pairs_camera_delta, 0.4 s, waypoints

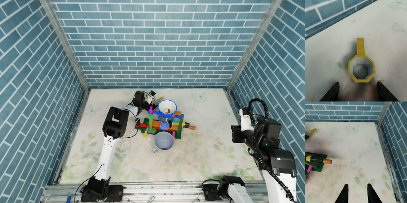R 381 118 688, 5 -22 97, 100 -2 -6, 29. L 8 16 1138, 62 -10 78, 68 56 -47, 59. Camera 903, 1 -64 -77

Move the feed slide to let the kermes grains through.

R: position x=-76 y=-51 z=+29 rotation rx=-11.8 ry=-16.2 rz=-30.8 grip=-1 | L: position x=-57 y=-48 z=-64 rotation rx=+1.5 ry=+1.5 rz=+0.5 grip=+1
